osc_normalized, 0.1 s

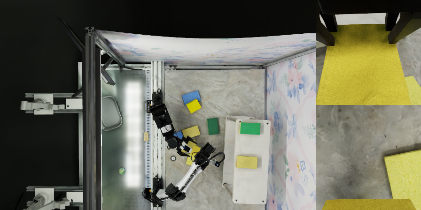R 310 -19 141, 29 -14 -95, -44 -90 0, 56. L 230 20 119, 86 -46 -22, -47 -88 0, 92. Camera 5 357 2005, 0 -2 -100, 100 0 0

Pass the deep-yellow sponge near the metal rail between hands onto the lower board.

[0.000, 0.000, 0.000, 0.000, 0.000, 0.000, 0.67, 0.014, -0.009, -0.002, 0.000, 0.002, 0.004, -0.97]
